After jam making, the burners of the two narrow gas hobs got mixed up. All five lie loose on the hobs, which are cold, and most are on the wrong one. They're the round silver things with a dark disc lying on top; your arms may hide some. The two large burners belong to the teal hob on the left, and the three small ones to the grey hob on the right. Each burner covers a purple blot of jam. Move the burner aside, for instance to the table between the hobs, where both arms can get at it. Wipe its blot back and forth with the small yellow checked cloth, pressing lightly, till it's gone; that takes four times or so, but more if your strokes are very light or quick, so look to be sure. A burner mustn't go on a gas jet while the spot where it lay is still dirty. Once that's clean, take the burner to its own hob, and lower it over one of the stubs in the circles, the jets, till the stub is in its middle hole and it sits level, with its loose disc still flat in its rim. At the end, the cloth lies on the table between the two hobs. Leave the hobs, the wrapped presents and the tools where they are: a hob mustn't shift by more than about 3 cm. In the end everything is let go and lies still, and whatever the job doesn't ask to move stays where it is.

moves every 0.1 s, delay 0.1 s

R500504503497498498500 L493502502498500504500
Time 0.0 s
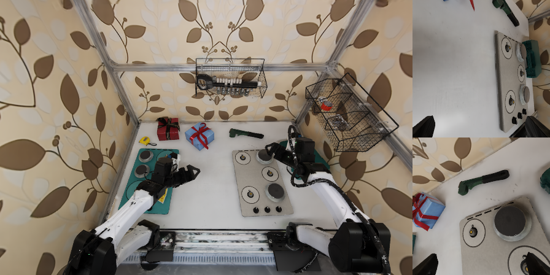C551 R584670374479562576586549484094 L484682349562560551570429497094

R500508505495496496500 L485503503496501509500
R499515511489493490500 L470505507493503518500
R499516516486489486500 L458504512492504526500
R500521521481485481500 L445509512488506534500
R499529520477482478500 L436516507484508539500
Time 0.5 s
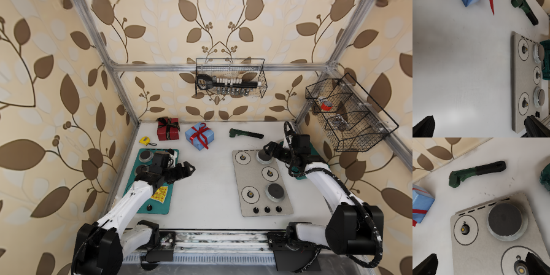C551 R584676378480572566590540484094 L475683354551573546581441503094

R498535518474481476500 L429521504481509543500
R499538514472480475500 L426521500479510546500
R501534509474481476500 L432520498482509539500
R503530505475483478500 L436517498485508532500
R504523498480487482500 L451516496490506521500
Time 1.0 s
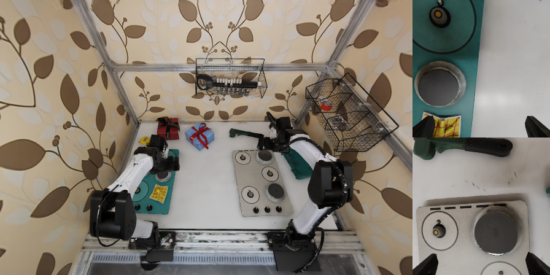C551 R583688390491592538599511497094 L452689360513596527599485505094

R504517495484490486500 L466514498494505513500
R504510491489494491500 L482508498497504507500
R503504492493496494500 L490505498498503504500
R502501493495497497500 L494504498498503502500
R500500495496498498500 L495504498498502502500
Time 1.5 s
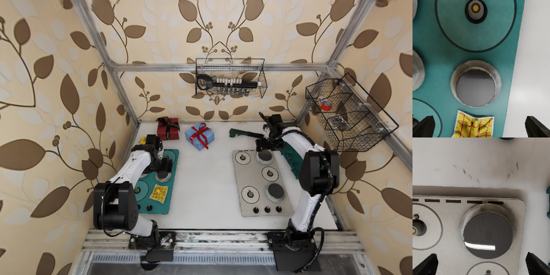C551 R584694391500597525600499506094 L442693360501598521600498502094

R500500497497498498500 L495504498
R499501498498499499500 L497503498
R499502498 L498502498
R499502498 L499501498
hold
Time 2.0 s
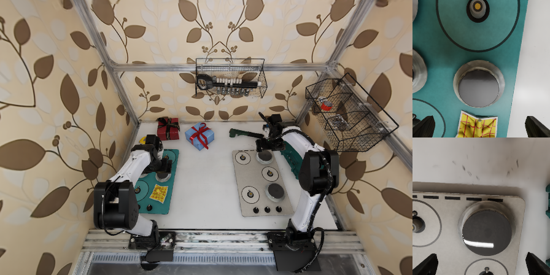C551 R584693390500597523600498507094 L441694360500598520600500500094

hold
hold
hold
hold
R502505502 L499506502499499500487
R504512504 L499512506500499500487
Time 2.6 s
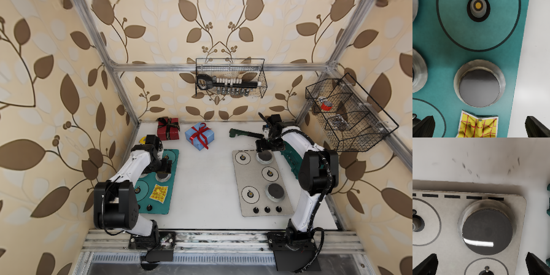C551 R584694390501598522600498507094 L441694360500598520600500500091

R506521505500501499500 L499520510500499499493
R508529506 L499524514
R507534503 L499524514
R506535501 L500523513504499499500
R505527501 L501517511505500499500
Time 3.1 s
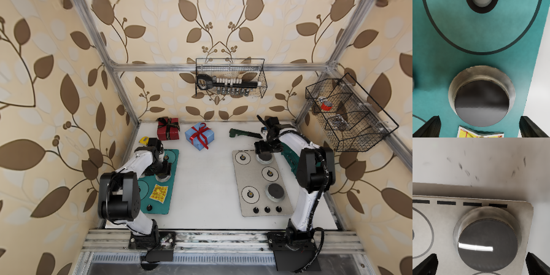C551 R584700391501598521600497508094 L440702360500599515600500501081

R505521502 L502512511505500499500
R505512502 L501505511505500499500
R505509501 L501501510504500499500
R505508499 L502499508503500499500
R505508498 L502498506
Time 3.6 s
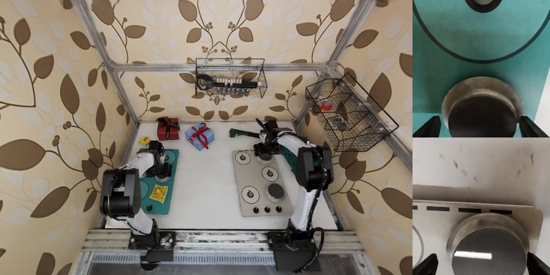C551 R584706392502598522600497508094 L440708361500599517600500501081

R504508498 L502498505
R504507497 L502498505
R504506497 L502498505
R502504497 L501498504
L501499503
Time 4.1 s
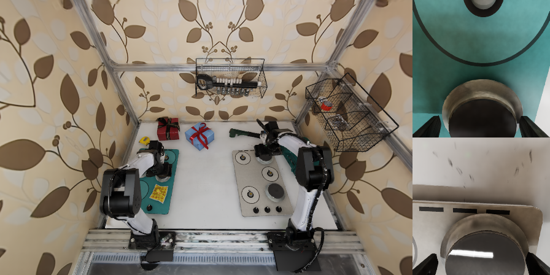C551 R585707391502598522600496507094 L440708362500598518600500501081

L501499502
L501499502
L501499501
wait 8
R500500500500501500477
R500500500500501500477
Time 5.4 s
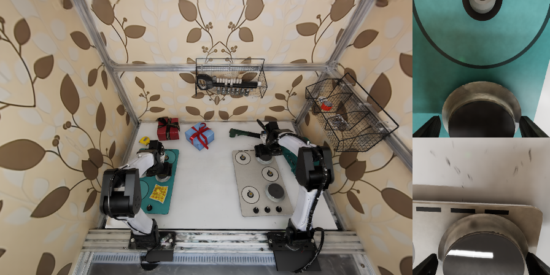C551 R585708391502598522600496507089 L440708363500598519600500501081

R500500500500501500488
R500500500500501501493
R500500500500501501493
R500500500500501500493
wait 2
R500492500500498500490
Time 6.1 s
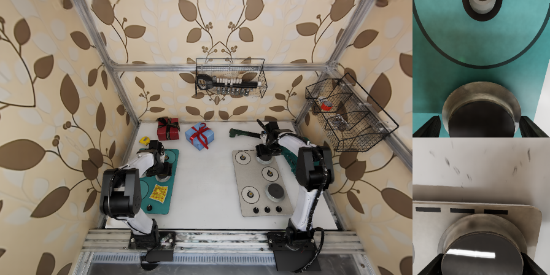C551 R586708391502598522600496506079 L440708363500598519600500501081

R499483500500496500490
R489473498500492500504
R480463499501489500500
R460462501503486501500
R440464500505482501490
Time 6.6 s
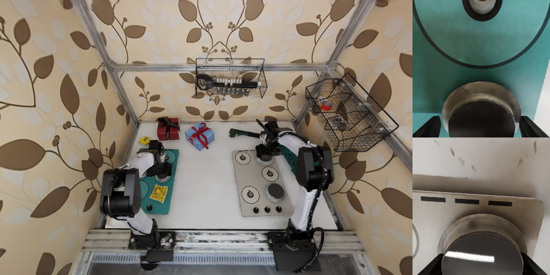C551 R584705389502598518599496511078 L440708363500598519600500501081

R425471495504479501490
R420475493504479502504
R421478495505480502500
R422483497504481502500
R423490496503481501490
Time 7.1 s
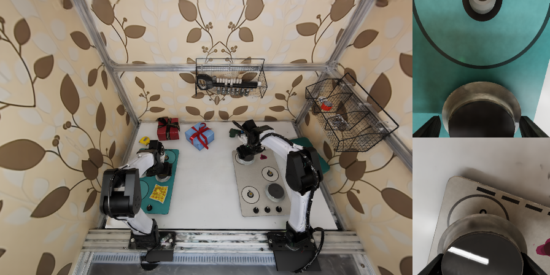C551 R554699386496598520593497538078 L440708363500598519600500501081

R422493494501482501490
R427496493501483501504
R431497494502484501500
R447509496502490501500
R460520497501495501490
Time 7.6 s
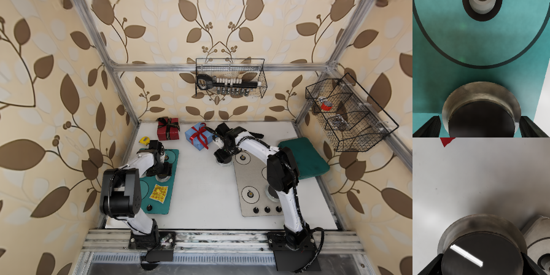C551 R523701383490598518581497559078 L440708363500598519600500501081

R477528500
R485529506503500502504
R490520509504500503500
R491514508504500503500
R491505508504500503490
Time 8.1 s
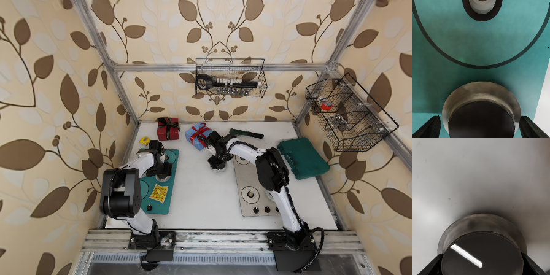C551 R517713380491598515579497561078 L440708363500598519600500501081

R492501507504500502490
R495501504503500501504
R496501503
R496501502
R496501501501499500490
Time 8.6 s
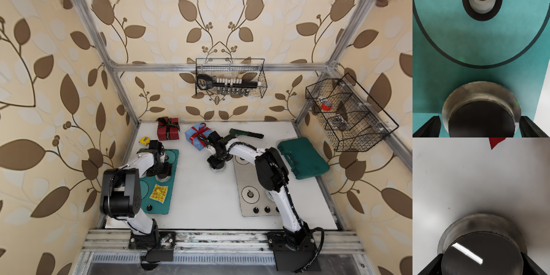C551 R516714382489598518580498561078 L440708363500598519600500501081

R497501500
R497501500501499500504
R498501500
R499501500500499500490
hold
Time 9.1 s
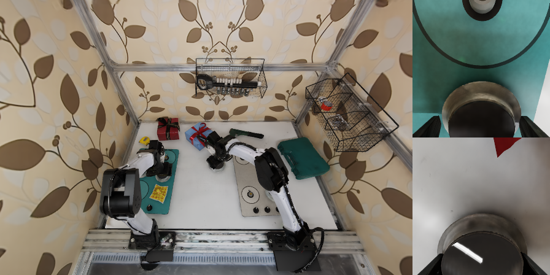C551 R515714382489598519579497561078 L440708363500598519600500501081

R500501500500500500504
hold
R500501500500500500516 L500500501500500500473
R500501500500500500516 L500500500500500500473
R501501500500500500511 L500500500500500500486
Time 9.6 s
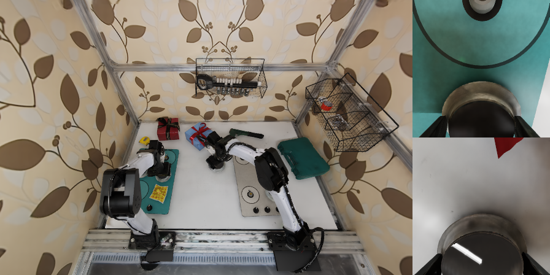C551 R515714382488597519579497561088 L440708363500598519600500501066

L500500500500500501493
L500500501501500501493
L499500501501500500493
R501491499500501499500
R501483499500503500500
R505468497500505500500 L500492501501503500490
R509452495500508500500 L500483501501505500490
R519446490502510501500 L506468500501510501490
R529441486504511502500 L512455500501514500490
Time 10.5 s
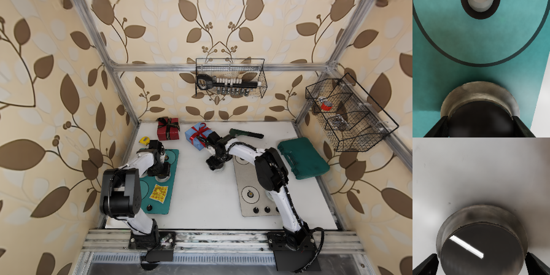C551 R517712380492598516581497558093 L440707362500598518600500499063

R546451477505513503500 L529456496501517500490
R558467471504514502500 L544465490500519499490
R566480470504516501500 L562482481498523499490
R564484474506516502500 L570492478497524500490
R561483475507516503500 L574494481499524500490
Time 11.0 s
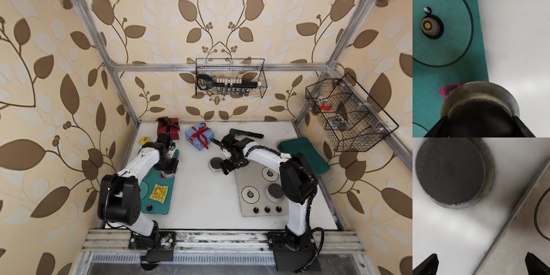C551 R537703365495599516589497546093 L456695362504598519597501475062

R559482475508516504500 L575493485500522499490
R560482475508516504500 L573494489500521499490
R561485474508516503500 L573498490500520500490
R561487473507515502500 L573501488499520500490
R561489471506514502500 L573501487499520500490
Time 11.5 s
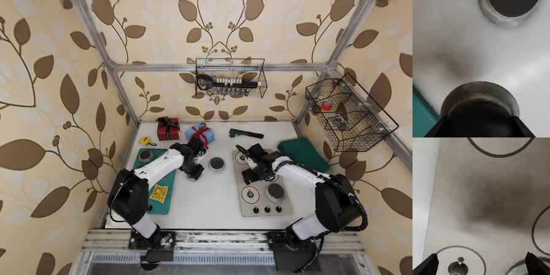C551 R563701350498598520596497527093 L488693355512598516582500442062

R555490474505512501500 L564507490499516500490
R549491474504509501500 L555514491499512501490
R535493479502505501500 L537530494499506501490
R525495483501503501500 L526542497
R512495490 L514545501
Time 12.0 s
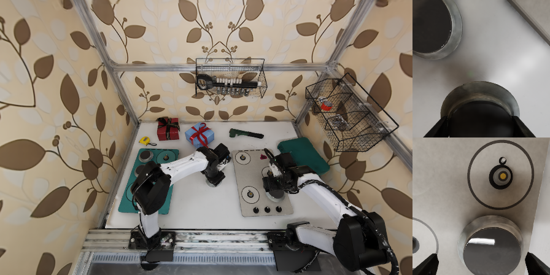C551 R584699341502597525599496509093 L511697350514598512567500426062

R504495494 L507547502
R500495497 L504537502
R500495498 L505526503
R500495498 L505514503503499498490
R500495498 L504508503
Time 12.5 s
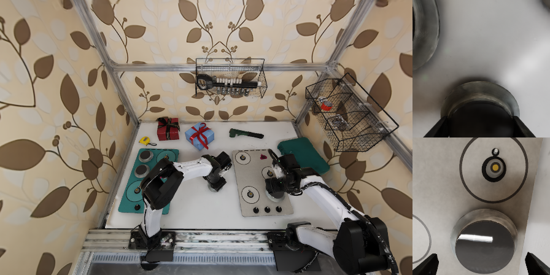C551 R587699339502597524599496509093 L513713350514598511568499426062

R500495498 L501506500
R500497499 L500506499
L499506498
L498506497
L498506497
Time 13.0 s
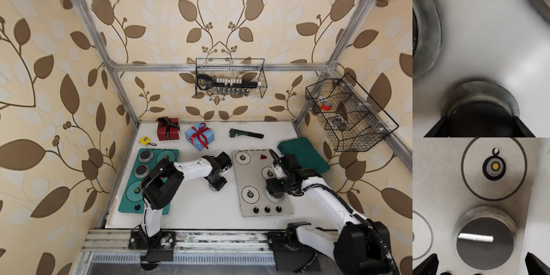C551 R587698338501597525599497510093 L514713351515598513568499427062

L498504498
L499503500
hold
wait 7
R502505501 L500501500499500501532
R504512501501501500500 L500501499499500501532
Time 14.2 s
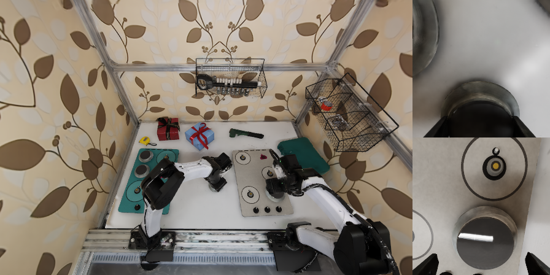C551 R587698338501597525600497509093 L514714351515598513568500427068

R504520501 L500491500499498500521
R500500500 L500500500500500500500
R500500500 L500500500500500500500
R500497502
hold
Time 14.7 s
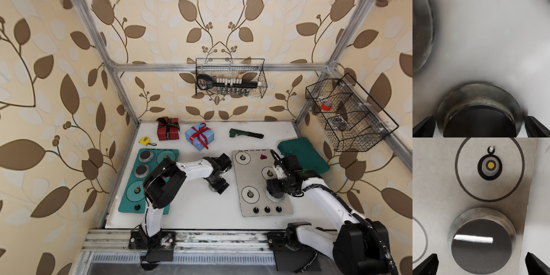C551 R588700338501597526600497508093 L514716350513598512569500427093

L500497500
L500496500
L500496500
R499510499500501500500 L500487500500498500500
R500519499 L500478500500495500500
R500525498 L499459500501489500500
R500526498 L501440502502485498500
